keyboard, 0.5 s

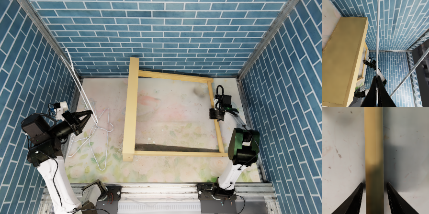R 353 1023 459, 0 92 40, 100 -1 2, 49. L -294 658 296, 66 21 72, 20 -97 10, 3. Camera 1038, 1 90 44, 100 -1 0

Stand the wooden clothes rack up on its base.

R> f1 x5 L> x3
